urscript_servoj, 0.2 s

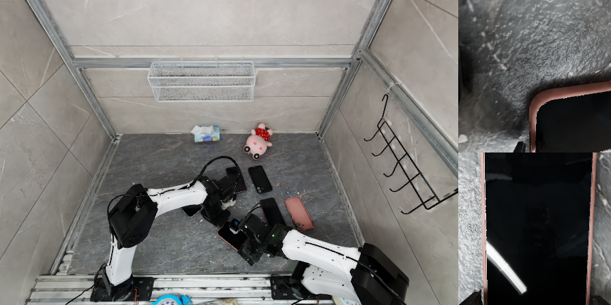R joints 52 64 26 -32 0 0, 135 -136 25, 21 27 -94, 78 -62 0, 73. L joints -51 118 84 -54 15 -14, 217 -24 26, -18 -18 -97, -58 -77 25, 11. Camera -117 -57 888, 64 -1 -77, -1 -100 0
servoj([0.9101, 1.1153, 0.4547, -0.5671, 0.0039, -0.0003]) # right
rq_move(50) # right
servoj([-0.8862, 2.0576, 1.4737, -0.9470, 0.2564, -0.2367]) # left
rq_move(225) # left

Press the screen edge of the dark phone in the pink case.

servoj([0.9152, 1.1332, 0.4211, -0.6166, 0.0070, 0.0055]) # right
rq_move(52) # right
servoj([-0.8859, 2.0623, 1.4671, -0.9387, 0.2568, -0.2392]) # left
